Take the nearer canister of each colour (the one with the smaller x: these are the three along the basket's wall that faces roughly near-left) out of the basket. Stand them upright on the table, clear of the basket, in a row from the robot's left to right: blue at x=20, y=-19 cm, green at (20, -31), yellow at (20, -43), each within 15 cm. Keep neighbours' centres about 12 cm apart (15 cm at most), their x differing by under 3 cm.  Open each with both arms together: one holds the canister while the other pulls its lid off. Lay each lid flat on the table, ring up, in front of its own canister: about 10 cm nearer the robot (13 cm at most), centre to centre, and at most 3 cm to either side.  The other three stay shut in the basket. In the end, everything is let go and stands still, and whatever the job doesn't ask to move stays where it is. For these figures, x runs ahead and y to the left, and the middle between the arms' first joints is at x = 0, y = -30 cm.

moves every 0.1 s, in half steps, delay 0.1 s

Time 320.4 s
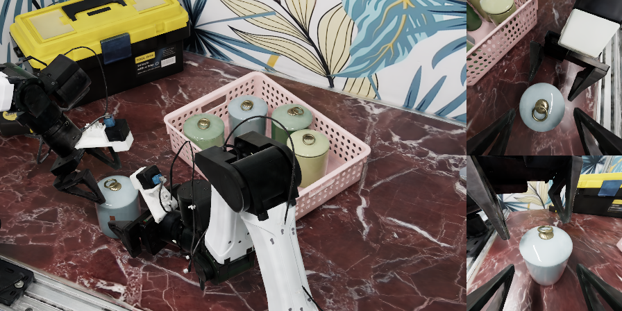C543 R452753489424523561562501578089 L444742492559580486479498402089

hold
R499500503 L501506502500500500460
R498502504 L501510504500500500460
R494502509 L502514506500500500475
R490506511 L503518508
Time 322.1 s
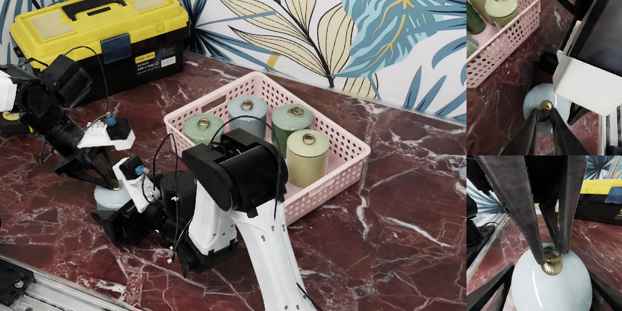C543 R443752494422519560561499579089 L445743494561578487479500402023

R506518501492504495500 L493504497
R504512502494504499500 L493504497
R503508501 L493504497
L493504497
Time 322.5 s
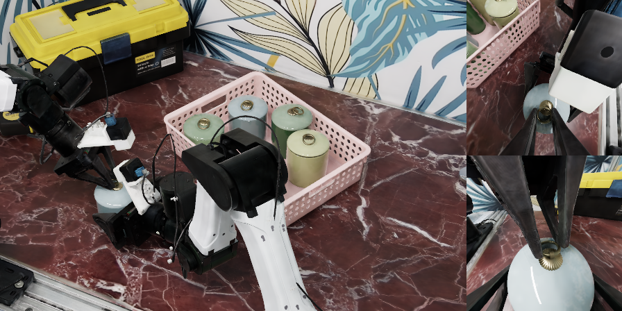C543 R444754495423522560562500579089 L445743494561578487479500402023

L493504497
R500496500 L495504496
R500496500500500500481 L496504498
R500496500502498499481 L496504498
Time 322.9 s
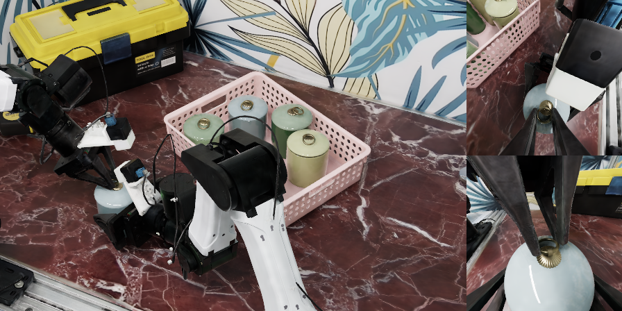C543 R444755495424523561563501578085 L445743494561578487479500402023

R499496498503498501489 L494504499
R498496497500498500492 L496504501
R498496497500498500492 L496502501
R498496497500498500492 L497502499
R498502497 L496496498
R498508497 L497490499
R499514498 L497482499
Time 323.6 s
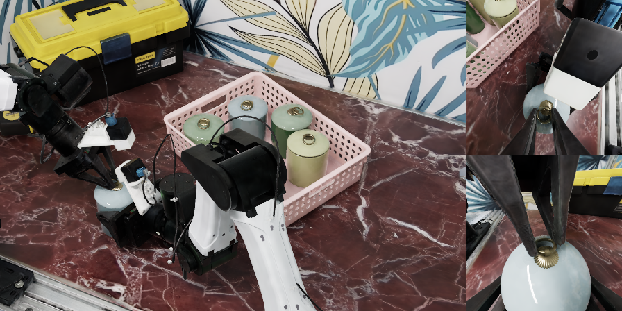C543 R444755495424523561563501578079 L445743494561578486478499402023

R500518500 L498476501
R503520501 L499470503
R506522501 L503466505
R509522503 L506464506503500493490
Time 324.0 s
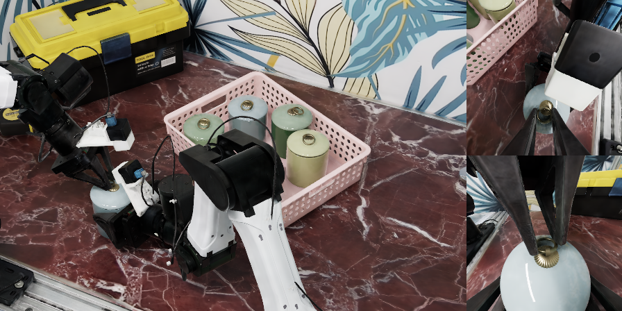C543 R442755494422521559560502580079 L444742493557581485479497402023

R513522506498506497490 L510464508505500492490
R517522508498506497490 L514464510505500490490
R518522510497508495490 L515466512507500488490
R518520510497508495490 L516466513508500487490
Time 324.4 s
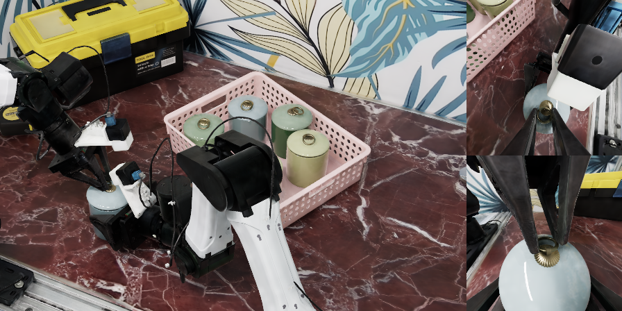C543 R441755493421520557559502581079 L443742492555582483479495402023

R517516508497508495490 L517466515508500487490
R516510506497508495490 L519466514508500487490
R517504508497508495490 L516468513508500487490
R516498506497506495490 L513478508507500488490
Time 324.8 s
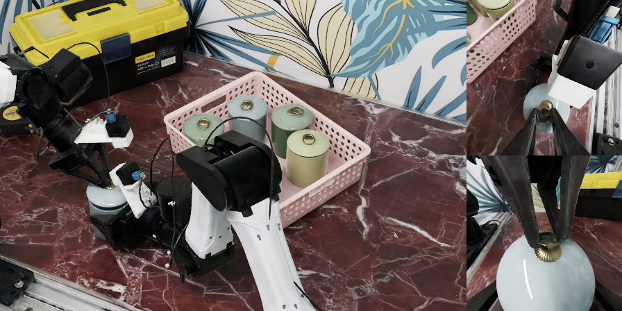C543 R441755493421520558559501580079 L443740493556582484479496402023

R515500505497506495490 L510488505503500491490
R515500505497506495490 L509492503502500492490
R512500504497504495490 L508496502498500494490
R512498504498504497490 L507498500
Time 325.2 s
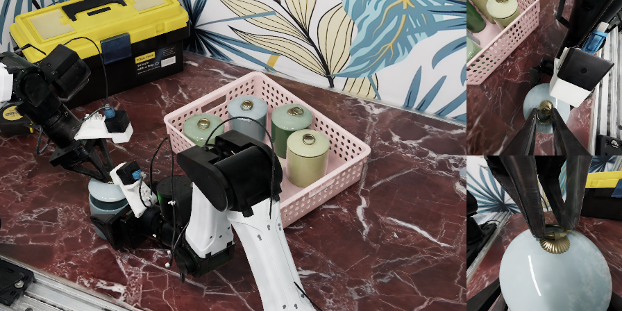C543 R442755493421521558560502580079 L444738494558581487479499402023

R512498504498504497490 L505500497
R512498504498504497490 L502502496
R511498502 L501502497
R507498503 L499504498
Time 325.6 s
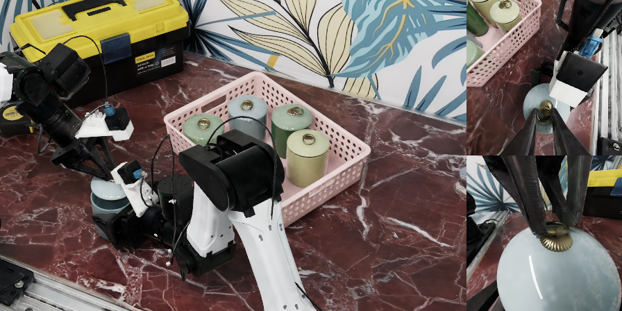C543 R443755494422522559561501580079 L445737494560579486479499402023

L499504498
L499504498
L499504498
L499504498
L499504498
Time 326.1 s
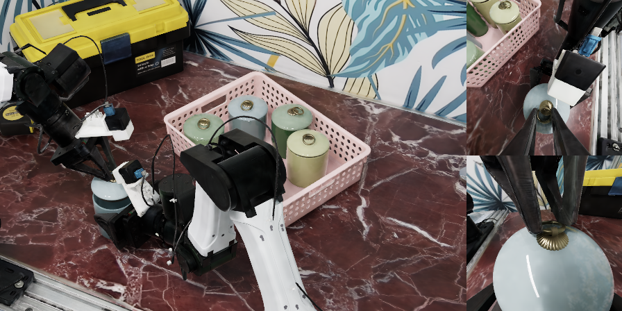C543 R443755494423523559561501579079 L445738494560579486479499402023

hold
hold
R502498499500500500514 L486498483
R503498498500500500512 L475494469
R509496492500500500509 L464492449
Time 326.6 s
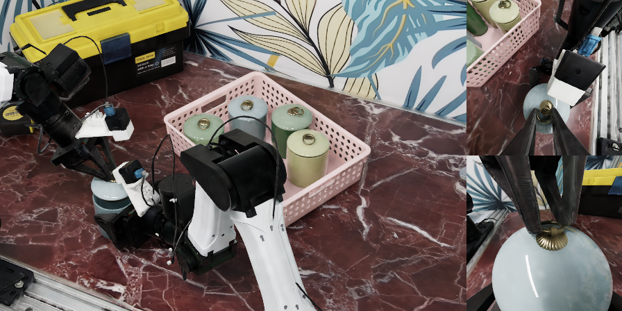C543 R444756494423524560562501579084 L445737493560579486479499402023

R510488486 L457494437
R516482480506498506500 L457502430
R519478478508496505500 L457510427497500507490
R528470470509496506500 L459516426497500507490
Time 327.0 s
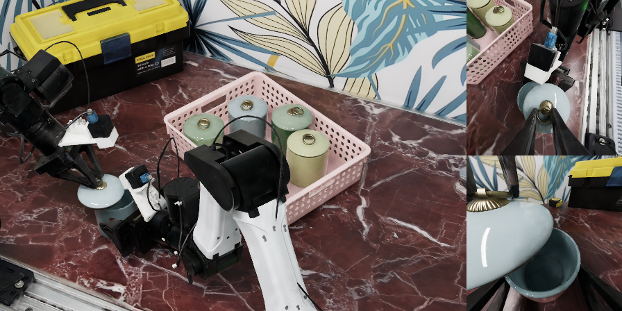C543 R448758492425528560563503577089 L440735485562577487479501402023

R536456467513494508500 L458518432498498508490
R548452464514494510500 L462522446498496508490
R555454464515490512500 L467528457498494508490
R550458467515490509500 L473530470498492508490
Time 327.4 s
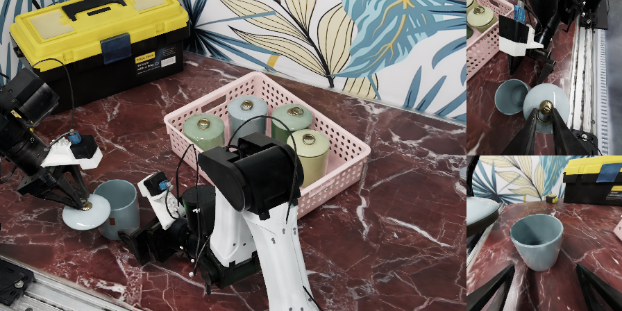C543 R458758487427530562566504575089 L435736474563577485476501403023

R550462467515488509500 L482542480499492510490
R552462466517486511500 L490548492501492509490
R557464463517484511500 L496554501503494505490
R536466471517484508500 L501538509506494501490
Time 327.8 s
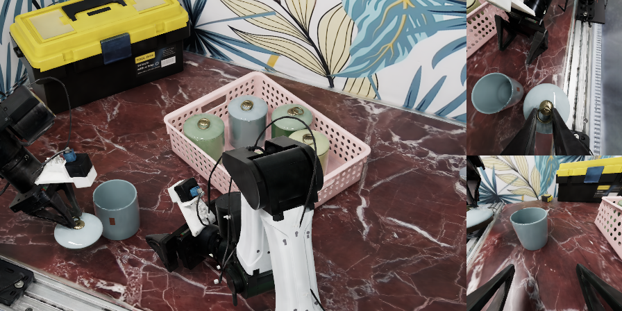C543 R470757482428529563567505574089 L432742469559579483477497403023

R532464469517484508500 L506536513508496497490
R536464464519482507500 L509540513509496496490
R553470456516482506500 L509552513509498496490
R540472467515484505500 L508540512509498496490
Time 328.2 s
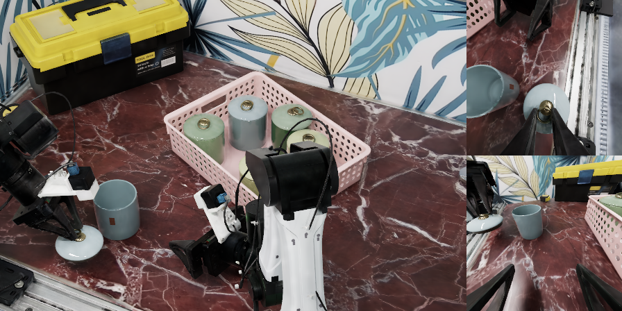C543 R483756478428527564567506574089 L431750468558580483479495402023

R529470464515482505500 L512530514511498495490
R525472462515480505500 L513524516511498495490
R531480460512482504500 L509524513509498496490
R528486465511484502500 L506524513509498496490
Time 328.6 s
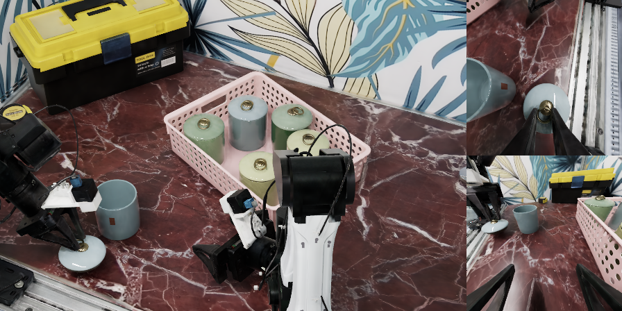C543 R492754474428524565567504574089 L432755468559579484479496402023

R511488469508482502500 L506518513508498497490
R504490469507480503500 L506518513508498497490
R503490472506482501500 L505514511508498497490
R502494475504484502500 L504516509506500498490
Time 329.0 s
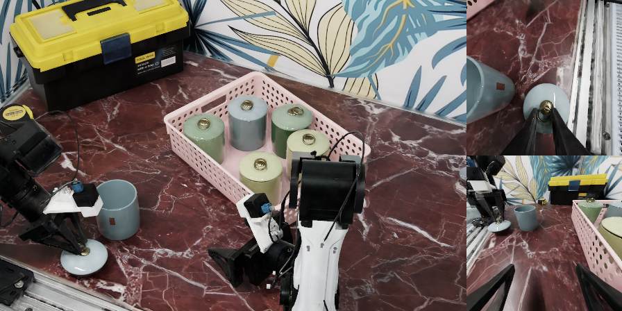C543 R497753472426523564566502575089 L432757469560579484479497402023

R501496476504486502500 L504514509507500500490
R497498478502486503500 L504512509507500500490
R492498481502486503500 L503512508506500498490
R488496486504488502500 L501514509507500500490
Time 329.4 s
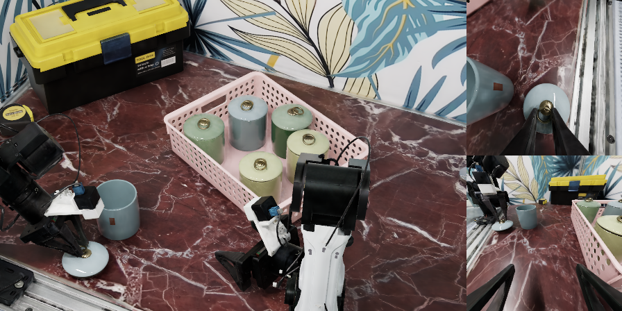C543 R499753470426523563565503576089 L433759469560579484479497402023

R485494488504488502500 L500512507507500500490
R486494490504488502500 L501508509506500498490
R488494489504490502500 L501506509506500498490
R489492490504490502500 L501506509507500500490
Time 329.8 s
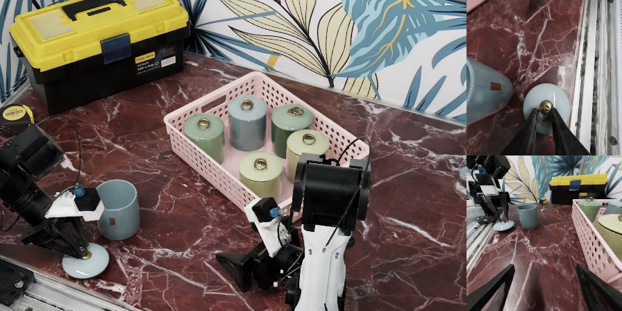C543 R499753470425523562565503576089 L433760469559579484479497402023

R490494492504492502500 L502500506507500500528
R492494495503494501500 L502494506506500498528
R496496498 L500496507506500498519
L500496507507500500500
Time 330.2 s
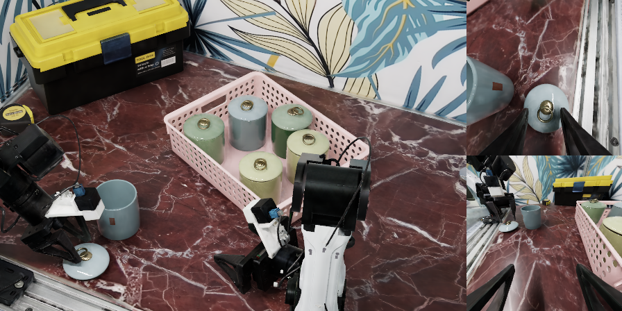C543 R498752469423521560562502579089 L433759469560578485479497402049

L499498506
L499498506
L500498507
L500498507
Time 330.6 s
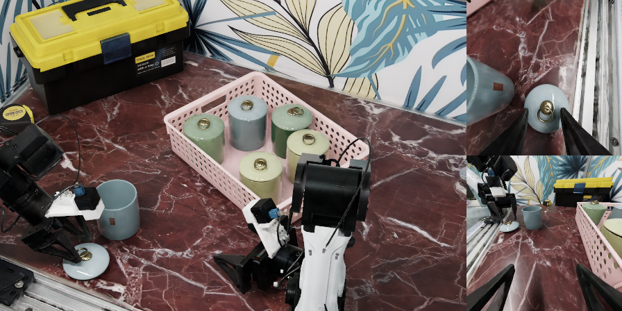C543 R498752468423521560561502579089 L433759469560579485479498402049

L499498506
L501496504
L499496503
hold
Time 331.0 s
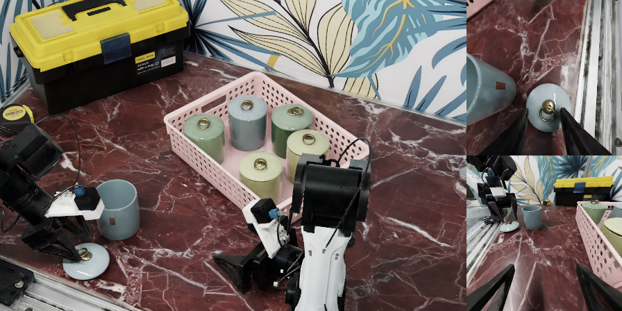C543 R498752468423521560561502579089 L433759470560579487479500402049

hold
hold
hold
hold
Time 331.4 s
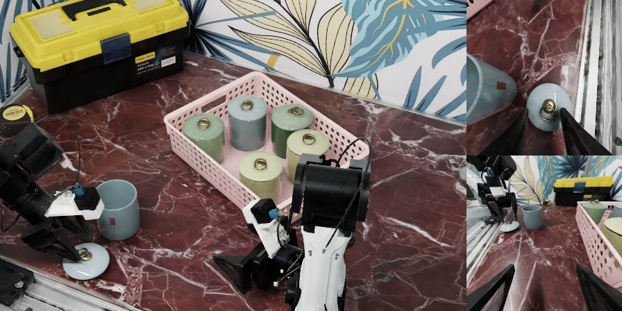C543 R498752468423521560561502579089 L433759470560579487479500402049

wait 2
L494470499
L489442498
L487406499
L483394497495498503500
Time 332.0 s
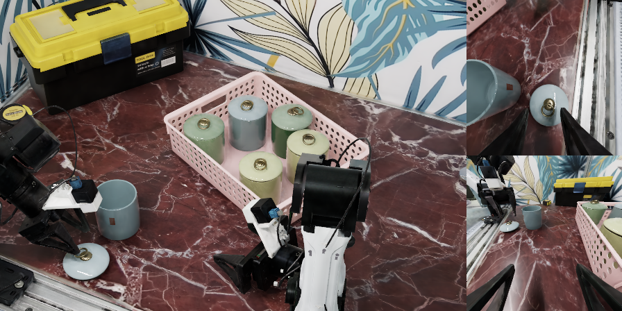C543 R498752469423521560562502579089 L433752471561578489479503402049

L495404508491492508500
L510420520487486513500
L527456537484478520540
L538478551486472519540
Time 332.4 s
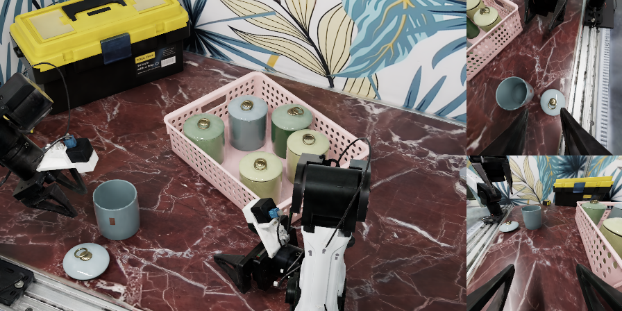C543 R498752469423521560562502579089 L436732475561579491483502402067

L543488563489468517522
L550492570494466513500
L560492578498464508500
L562496581500464507500
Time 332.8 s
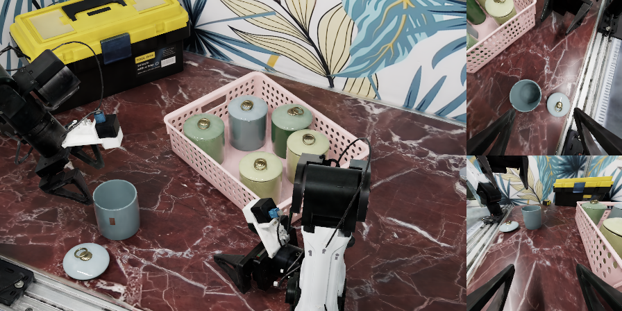C543 R498752469423521560562502579089 L442731482554584494494496400088

L546500559501472504500
L547496560501472502500
L549500564502472503500
L560504578500468507500
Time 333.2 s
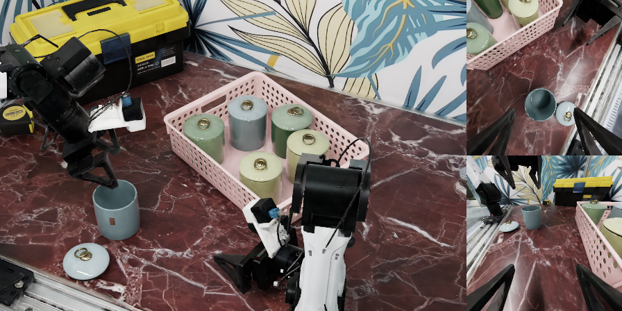C543 R498752469423521560562502579089 L449731491551586500508495400088

L547506560501474504500
L547506560501474504500
L548504562501472504500
L559506576500468507500
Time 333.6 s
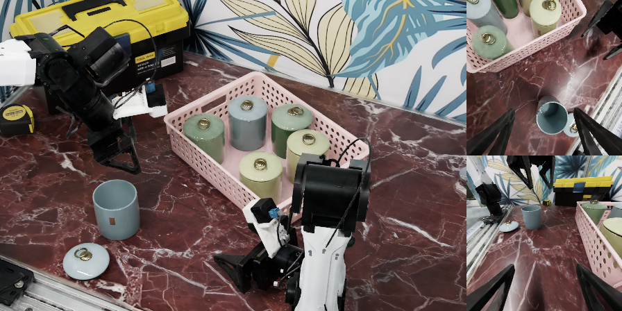C543 R498752469423521560562502579089 L456731500547588505519495402088

L543510558501474504500
L540510558499472506500
L542510561500470507500
L556510575498468508500
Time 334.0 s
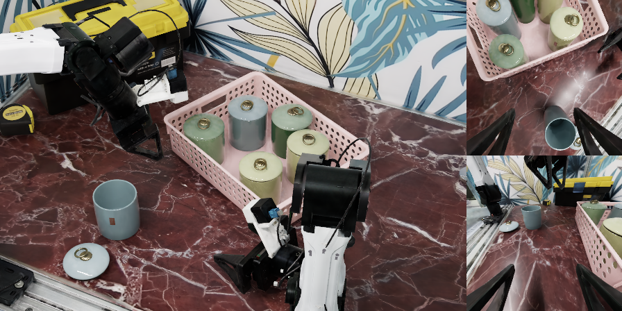C543 R498752469423521560562502579089 L464731509543590510530496405088

L538516554498474508500
L531524551496474512500
L532526556496470512500
L547528568496468512500
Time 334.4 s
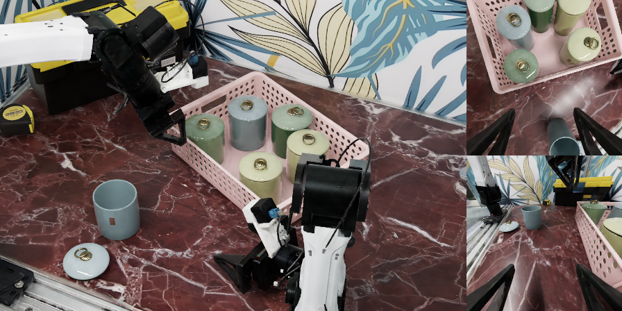C543 R498752469423521560562502579089 L473732518540591514541497409088

L528530551496474512500
L520534542494474513500
L515532538494476513500
L520532542496476512500
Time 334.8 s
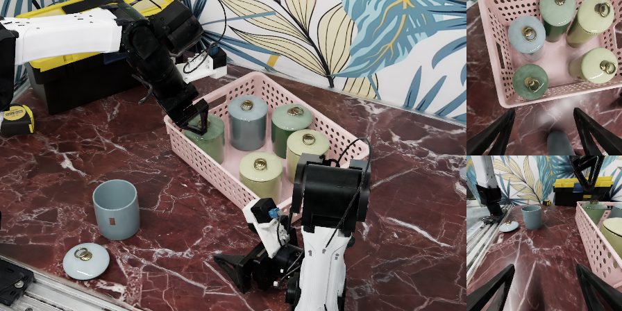C543 R498752469423521560562502579089 L480733526535592517550497414088

L514536536496478512500
L507536529496480512500
L501532523497484509500
L501528521497486509500
